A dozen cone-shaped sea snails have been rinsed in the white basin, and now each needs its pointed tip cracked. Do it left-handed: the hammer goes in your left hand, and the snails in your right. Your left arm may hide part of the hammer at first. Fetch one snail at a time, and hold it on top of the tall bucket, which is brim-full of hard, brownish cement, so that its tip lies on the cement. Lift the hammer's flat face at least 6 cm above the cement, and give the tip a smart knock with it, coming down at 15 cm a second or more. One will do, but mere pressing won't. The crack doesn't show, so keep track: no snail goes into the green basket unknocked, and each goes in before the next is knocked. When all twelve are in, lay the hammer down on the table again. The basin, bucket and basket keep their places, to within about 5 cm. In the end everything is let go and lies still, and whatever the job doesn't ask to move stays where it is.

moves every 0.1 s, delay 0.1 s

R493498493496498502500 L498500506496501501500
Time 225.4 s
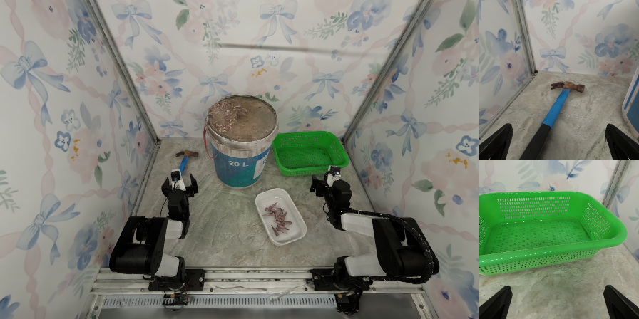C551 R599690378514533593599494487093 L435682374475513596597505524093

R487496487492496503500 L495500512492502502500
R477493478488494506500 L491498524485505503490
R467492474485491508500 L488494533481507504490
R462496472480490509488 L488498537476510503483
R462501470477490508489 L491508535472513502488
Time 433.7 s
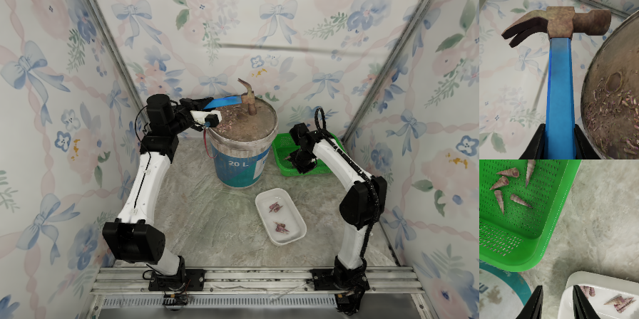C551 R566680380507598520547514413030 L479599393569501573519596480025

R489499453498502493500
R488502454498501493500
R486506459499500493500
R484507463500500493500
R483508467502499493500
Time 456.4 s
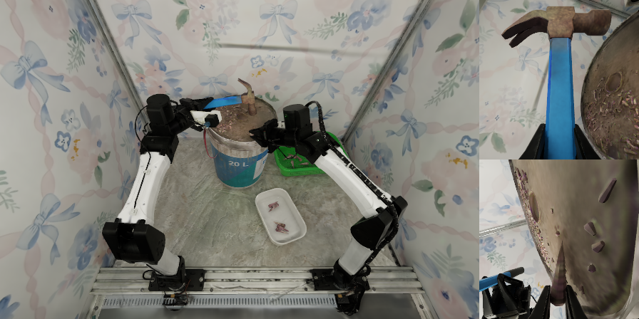C551 R511624382427541555522590462014 L479599393569501573519596480025

R498510498500496500490
R498510498500496500490
R498510498499496499490
R498510498499496499490
R498510498499496499490
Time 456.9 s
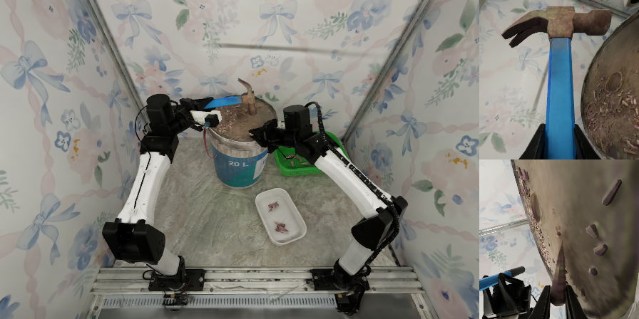C551 R511624382426539555522591464014 L479599393569501573519596480025

R498509498499497499490
R498509498498498499490
R499509499497499499490
R500509499497500499490
R500508499497500498490
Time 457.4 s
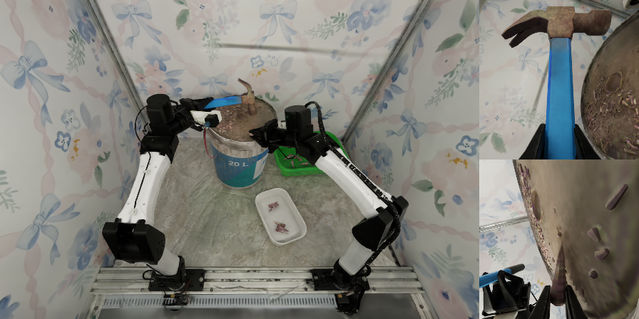C551 R511625382425538553522591466014 L479599393569501573519596480025

R500508499497500498490
R500508499497500498490
R500508499497500498490
R500507500497501499490
R500506500
R500506500
R500506500
R500506500
R500506500
R500506500
R500505500
R499505499
R499505499
R499505499
R499505499
R499507499 L505500502
R500509499 L509500504
R499509499 L512500506
R499509499 L512500507
R499509499 L511500508
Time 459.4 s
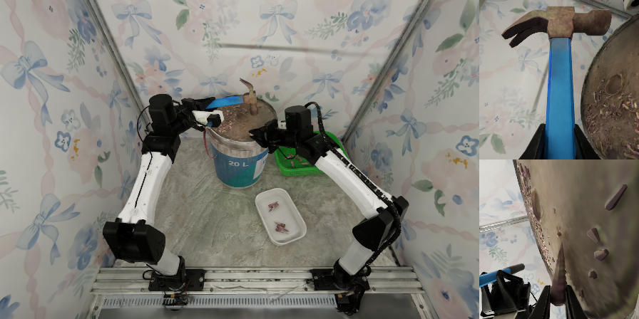C551 R511625382424538554522591466014 L481599393569501573519596481025

R499509499 L508501509
R499509499 L508500509
R500509499 L508500509
R500509499 L507499508
R500509499 L504499507
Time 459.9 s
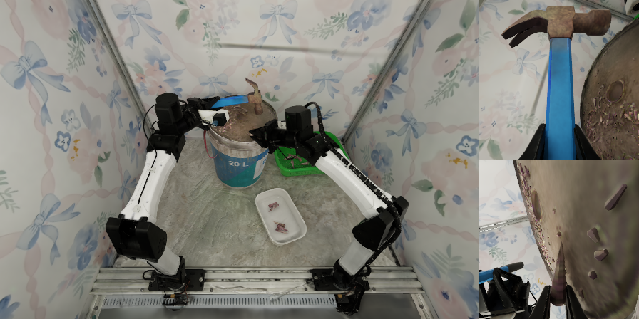C551 R511625382424538554522591466014 L484600394569501573519596480025

R500509499 L502499506
R500509499 L501499505
R500509499 L502499504
R500509499 L502500504
R499509499 L502500503
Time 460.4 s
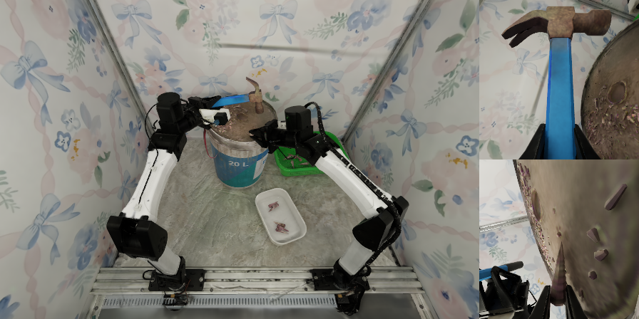C551 R511625382424538554522592466014 L485599395568501573519596481025

R499509499 L501501502
R500509499
R500509499
R500509499
R500509499
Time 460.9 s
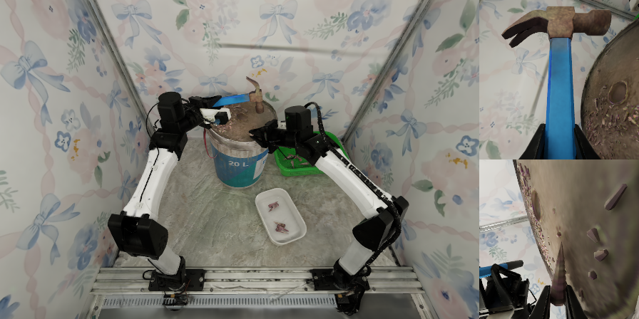C551 R511625382424538554522592466014 L485600396568501573519596480025

R500508499
R500509499
R500508499 L501499500
R500509499 L503499499
R500508499 L503514499506501507490
R500509499 L502530499511500513490
R500509499 L500544500516500518490
R500508499 L499549498519500520490
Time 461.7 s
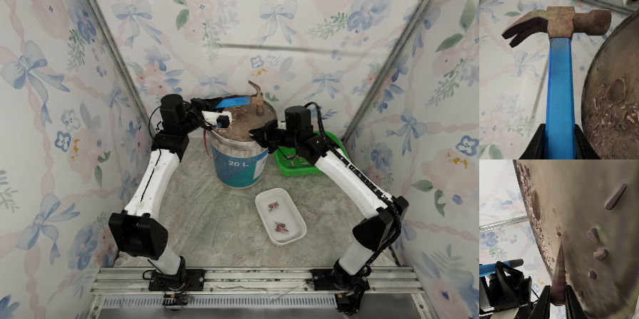C551 R511625382424538554522592466014 L486605397569503573513598484025

R500509499 L499539495524500521490
R500508499 L498527491528501521490
R500508499 L499514491515501515490
R500508499 L500501495500501506490
R500508499 L501492499488502499490
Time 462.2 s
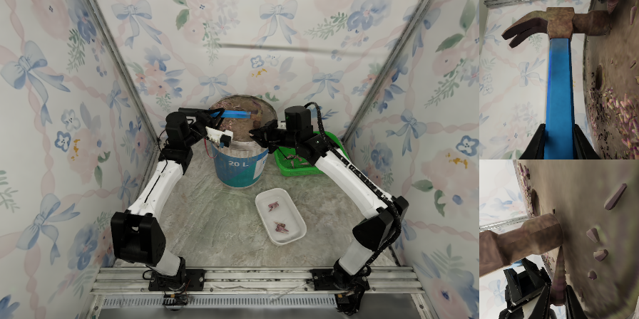C551 R511625382424538554522592466014 L486612396568495573496599511025

R500508499 L494484497483502493490
R500508499 L489478493483502489490
R500508499 L485481491484502488490
R500508499 L485488493485501489490
R500503499 L488495493485501490490
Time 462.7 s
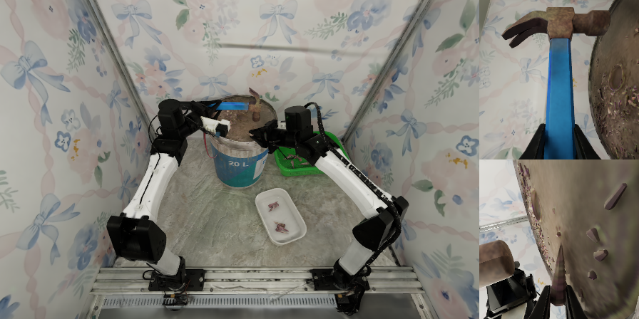C551 R511625382424538554522592466014 L484603395568498573503600500025

R500499499 L492498494486502491490
R500496499 L493500494488502491490
R500493499 L493499494490501492490
R500490499 L493499495491501493490
R500487499 L493498495491501493490
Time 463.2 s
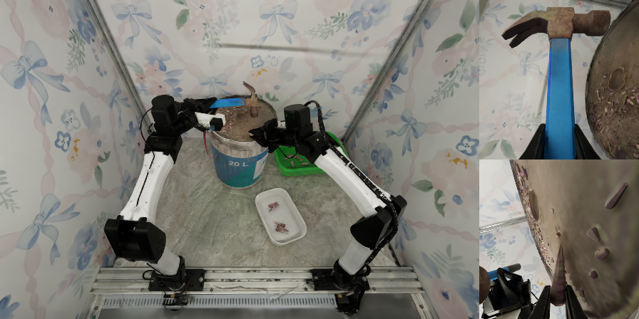C551 R511625382425541552523590463014 L481601394568501573512598487025

R500485499 L493495494492501493490
R500484499 L494495494493501494490
R500484499503499501490 L496498495495501495490
R500484498504499502490 L497500496496501497490
R500484498504499502490 L498501496497501498490
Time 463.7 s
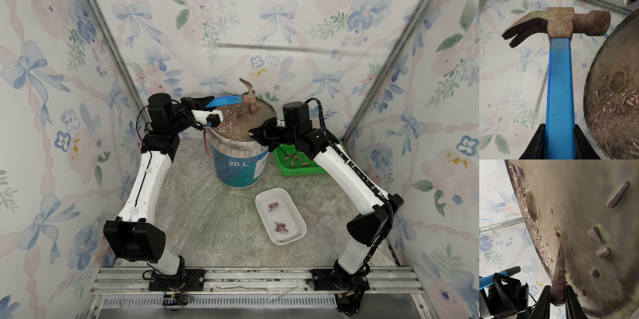C551 R510624383426544551524588460014 L479599394568501573517597483025

R501484499505500502490 L498501496497501498490
R501484499505500502490 L498502496497501498490
R501484499505500502490 L498501497
R500484498505499502490 L498501497
R500485498505499502490 L499500497
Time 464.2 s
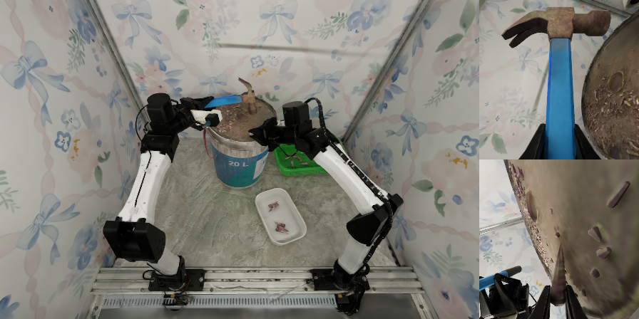C551 R510624382426544551524588460014 L479599394569501573519596481025

R500485499505499502490 L500500497
R500486499504500502490 L500500497
R500487499504500502490 L500499497
R500487500504500502490 L500499498
R500487500504500503490
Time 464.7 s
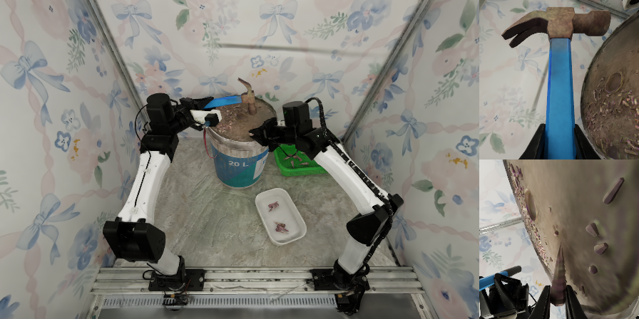C551 R511624382426544551525588459014 L479599393569501572519596480025

R500487500504499503490
R500487500504500503490 L500502500
R500488501504500502490 L500503501
R501488501504500502490 L500503501
R500488501504500502490 L500502501
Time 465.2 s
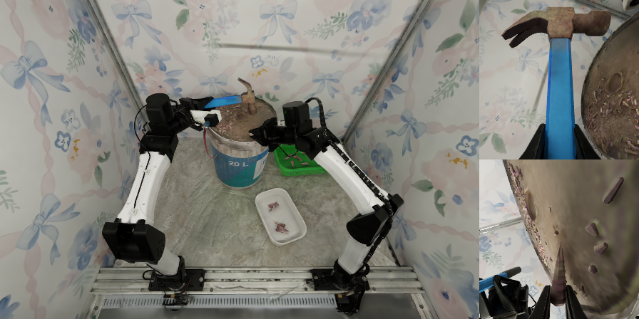C551 R511624382426544551525588459014 L479599393569501572519596480025

R500488501504500502490
R500488501504500502490
R500489501504500502490
R500489501504500502490
R500489500504500502490
R500490500504500502490
R500492500503500502490
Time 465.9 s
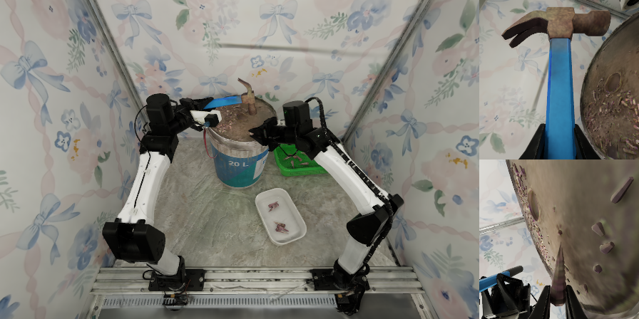C551 R511623382426543552524589461014 L479599393569501572519596480025

R500495500
hold
R500505501
R500506501
R500506501
R500506501
R500506501
R500506501
R500506501
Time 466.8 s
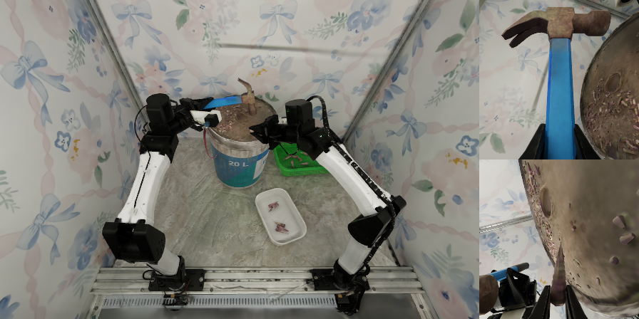C551 R511621382425540553522590463014 L479599393569501572519596480025

R500504500
R500502500
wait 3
R506495500
R512490500500502500490
R526486503501504496490
R539482504503506493490
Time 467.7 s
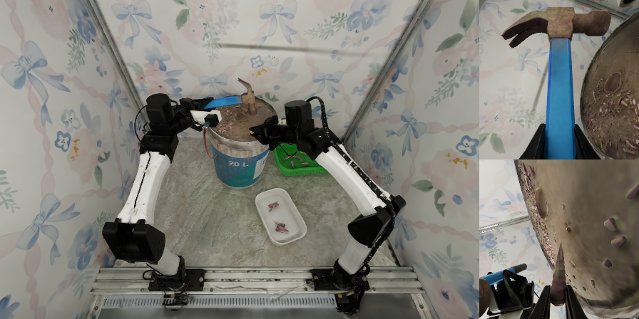C551 R512621382426542553523590462014 L479599393569501572519596480025

R548479506504507490490
R551489505504506487490
R551498504503506483490
R551506505502505481490
R548515506502504480490
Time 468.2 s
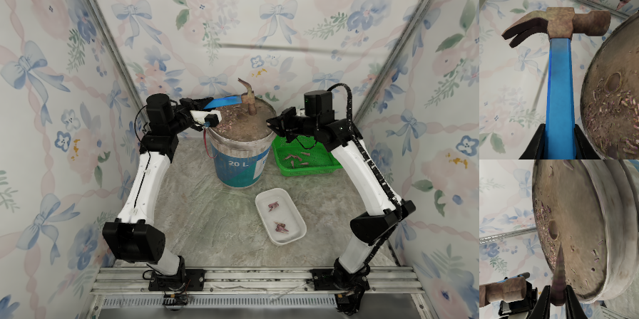C551 R530615386436546562532589467014 L479599393569501572519596480025

R545523508502503480490
R542532510500503479490
R538538509500501479490
R534538510500500480490
R529541511500498480490
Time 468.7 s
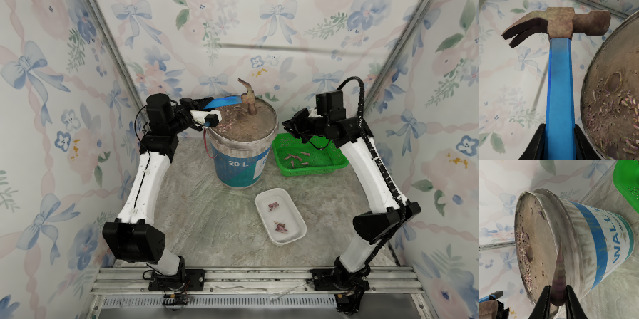C551 R543624390448556564549581468014 L479599393569501572519596480025

R525540513501496480490
R523539514502495481490
R521541517502495481490
R520542519501494481490
R519542521501494481490
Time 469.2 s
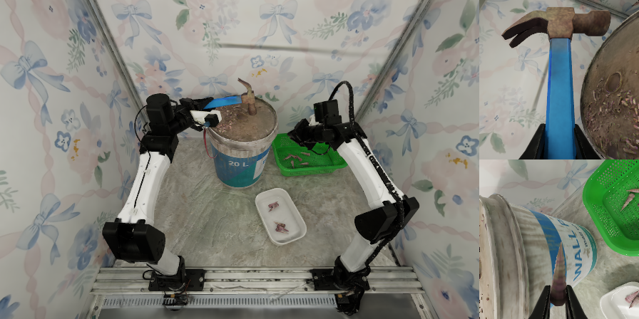C551 R552640394460568562569567472014 L479599393569501572519596480025

R518547524500493481490
R518553524498493481490
R518553523497493481490
R518552522497492482490
R518551522497491482490
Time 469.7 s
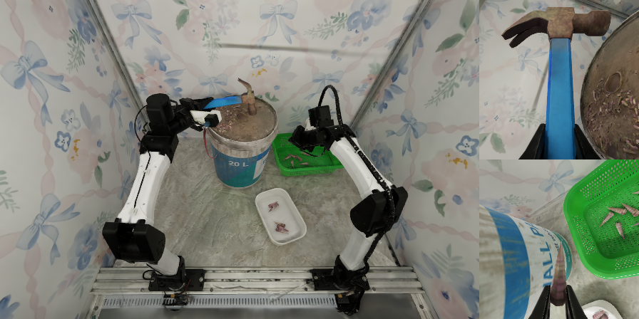C551 R557656401469575558584550479014 L479599393569501572519596480025

R519551521497491482490
R519552521496491482490
R518553520495490482490
R518552520495490482490
R519550520495490483490
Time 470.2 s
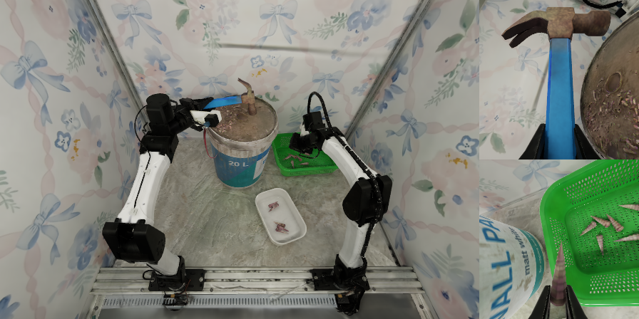C551 R562674408478583551594532489014 L479599393569501572519596480025

R519544521496489484490
R519540521496489484490
R518541521495488485490
R518545518494488485490
R518548513492488485490
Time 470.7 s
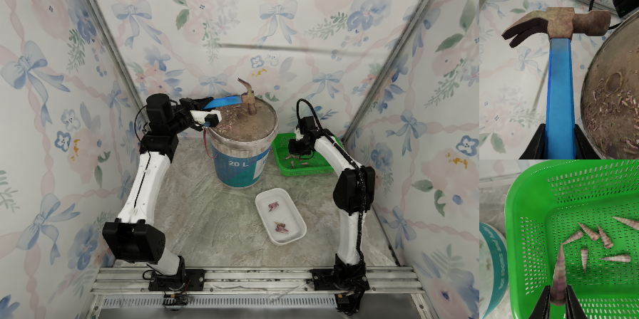C551 R567689417486588546599514503014 L479599393569501572519596480025

R519552509491490486490
R518552508491492488490
R518552508492494490490
R515545505494497493490
R513537504496499496490
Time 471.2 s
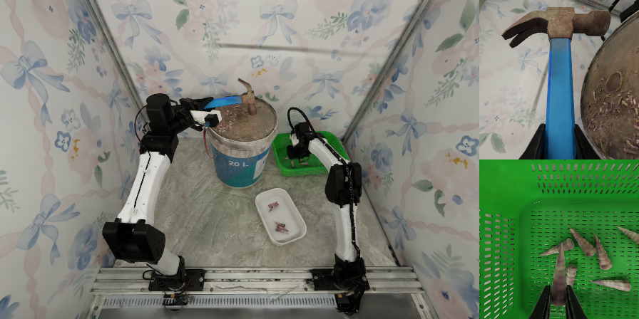C551 R571705421492592539599503513014 L479599393569501572519596480025

R509525502497500498490
R507522500497501498490
R507522497496501499517
R506523495495501499517
R506522494494501499514
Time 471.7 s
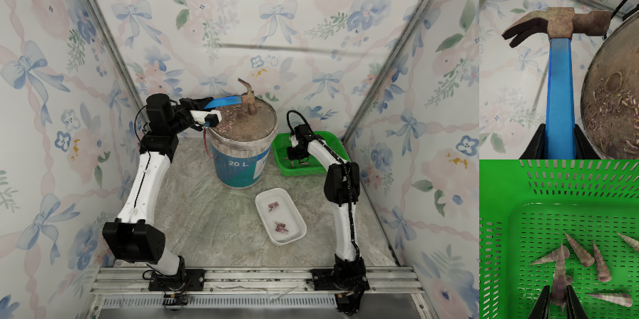C551 R572708423493591541599501515022 L479599393569501572519596480025

R506520494494502499500
R506520494494502499500
R506520494494502499500
R505507493494502499500
R504488493496503500500
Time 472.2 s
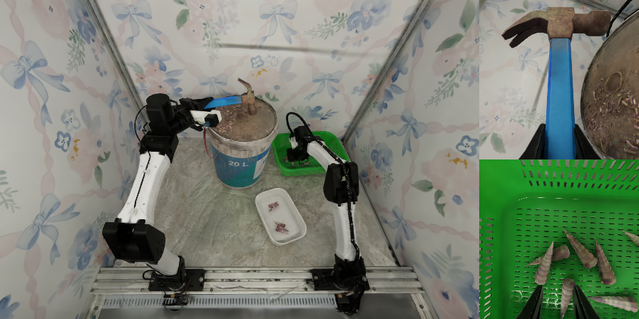C551 R573713422494593537599501515030 L479599393569501572519596480025

R499461489496510502500
R495440485496518504500
R492432473495525505500
R489432460493528506500
R485439442491529506500
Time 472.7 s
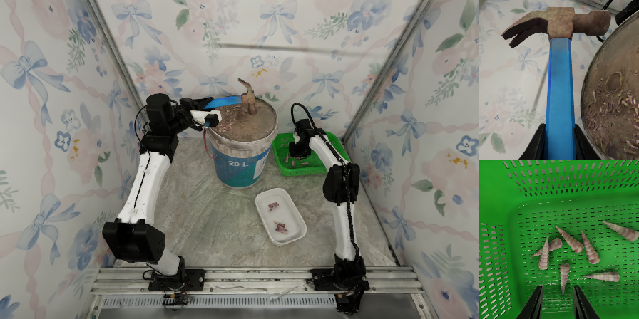C551 R573699419497594534600504496030 L479599393569501572519596480025

R484435436492530506500
R490447451496523504500
R494457455497521503500
R496472455496519502500
R495478449494520502500
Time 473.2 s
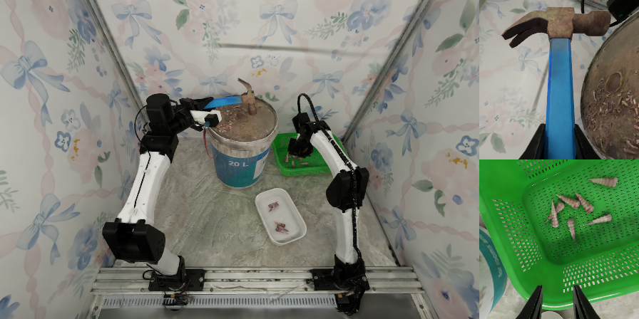C551 R568683404500596529596509472030 L479599393569501572519596480025

R491475447496519502500
R489471448499519502500
R491471448500519502500
R491477449500518501500
R491483449500518501500
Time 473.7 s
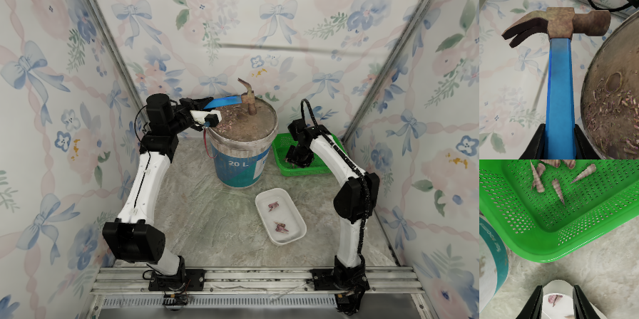C551 R563678385503597522587508452030 L479599393569501572519596480025

R491488449500517500500
R490493450500516500500
R488496453501516500500
R488498455502515500500
R485503460503514500500
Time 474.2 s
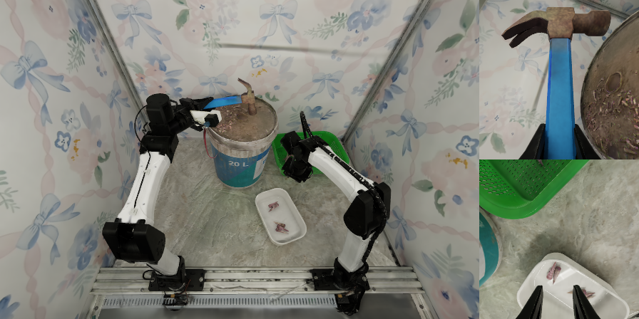C551 R558680367507598518580505440030 L479599393569501572519596480025

R483507464504514500500
R481510468505514500500
R478515476505514500500
R477516483506514500500
R478516489506514501500
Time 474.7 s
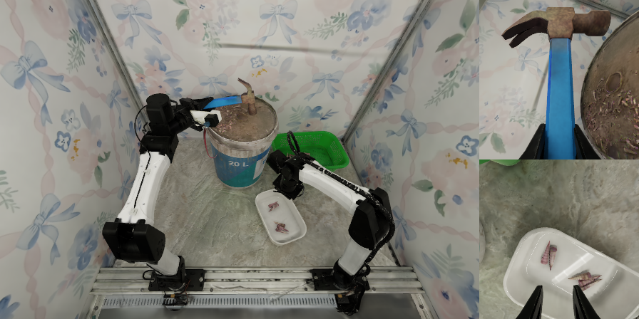C551 R548687354510598517573504432030 L479599393569501572519596480025

R485514493505512500500
R489516497503512499500
R492515500502512498500
R493514501502511497500
R494511501502509497500
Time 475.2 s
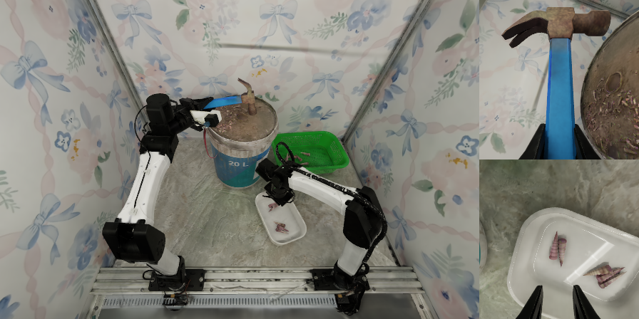C551 R541694352510598519564508424030 L479599393569501572519596480025

R495506501503507498500
R496501502503506499500
R496500502503506499500
R496501501503505498500
R495501501503505498500
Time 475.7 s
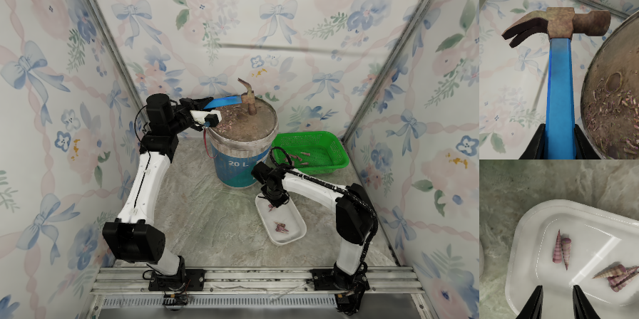C551 R538699353512598519558508419030 L479599393569501572519596480025

R496499500503504498500
R498496501502503498500
R500494501502502498500
R501493500502502498500
R502494499502502498500
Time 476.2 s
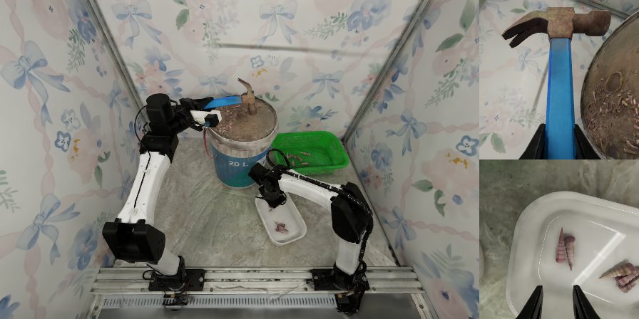C551 R537701354513597519556509418030 L479599393569501572519596480025

R503494499502501498500
R502495498
R502495498
R502495498
R502496498
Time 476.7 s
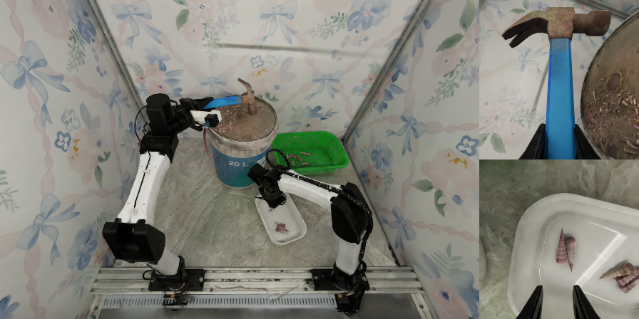C551 R537700354514597521556509417030 L479599393569501572519596480025

R502497499
R501498499
R500498499
R500498500
R500498500
R500498500
hold
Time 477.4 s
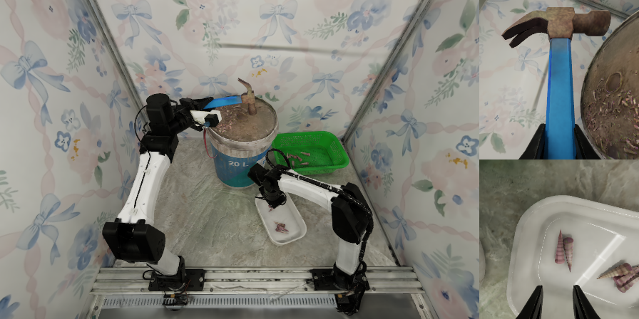C551 R537700354515597520556509417030 L479599393569501572519596480025

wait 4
R498504503
R496506507
R495520509499501500500
R494532511
R495533510
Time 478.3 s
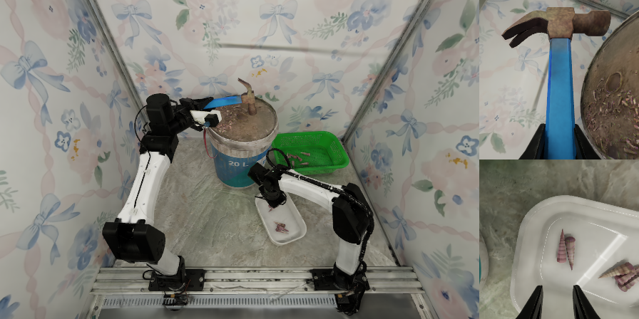C551 R536700354514597521555510417030 L479599393569501572519596480025

R497537506
R499535503
R499534503
R500531503
R500528503
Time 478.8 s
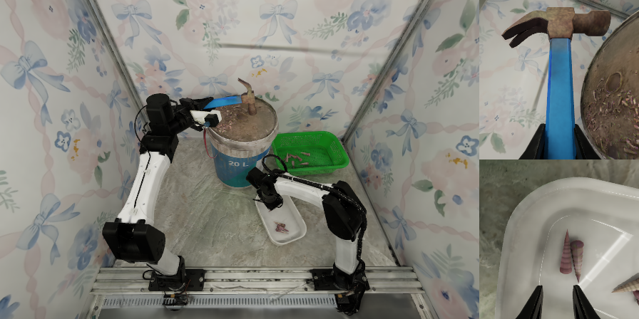C551 R535709356514597521555510417030 L479599393569501572519596480025

R500525502
R501525502
R501525501
R502525500
R502524500
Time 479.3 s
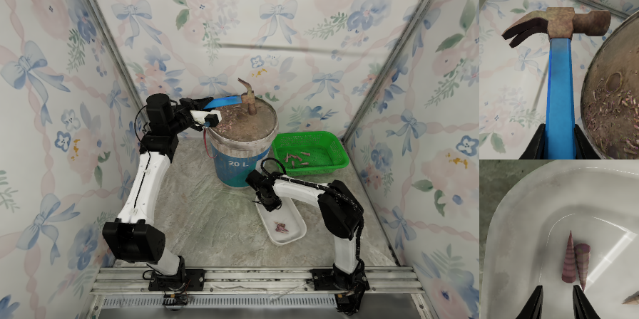C551 R535713356513597522555511418030 L479599393569501572519596480025

R503522500498501498500
R503519500498501498500
R503517500498501498500
R504516500498501498500
R504516499497501498500
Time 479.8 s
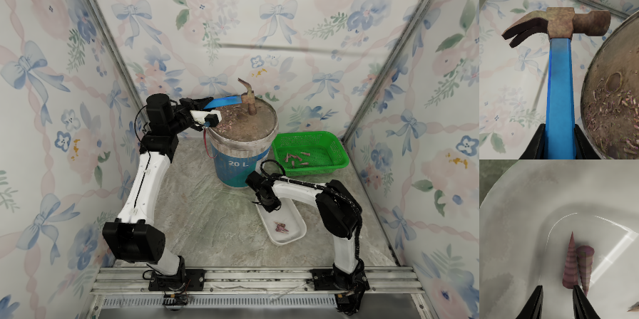C551 R534715356513597522555512418030 L479599393569501572519596480025

R504514499498501498500
R503509499
R501503500
R502503500
R502503499
R502503499
R502503499
R502503499
R502503499
R502503499
R502503499
R502503499
R502503499499500499470
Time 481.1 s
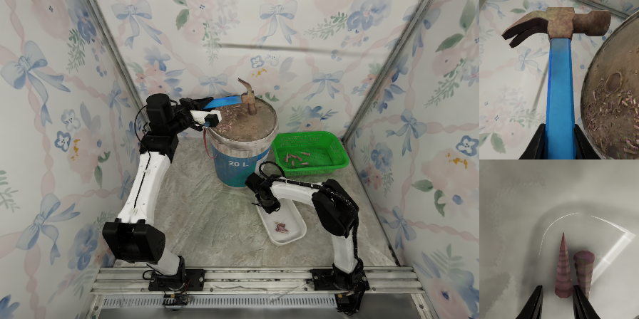C551 R535718356515597521555509417030 L479599393569501572519596480025

R502503499499500499470
R500502501500500500487
R500502501500500500487
R500502501500500500487
R500491501
R500480500
R500469501
R499459501
R496460502
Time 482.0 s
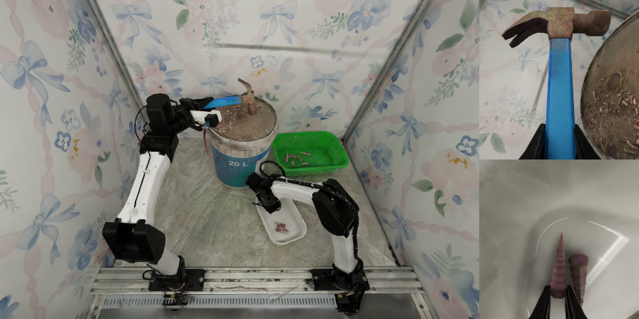C551 R536717356516597519555507417014 L479599393569501572519596480025

R496467500
R497472498
R497474499502499502490
R495474500502499503490
R495474501503499503490
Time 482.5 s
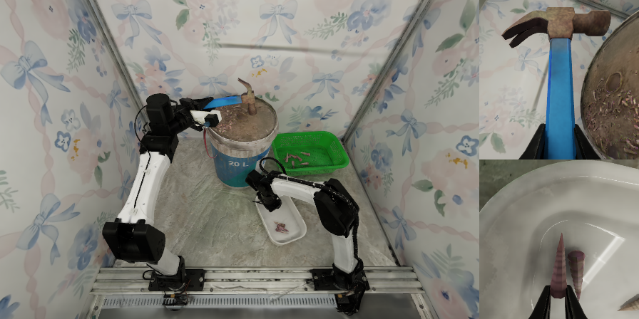C551 R537714356518597517555505416014 L479599393569501572519596480025

R494476502503499504490
R496482501502500503490
R498492500
hold
R500504498
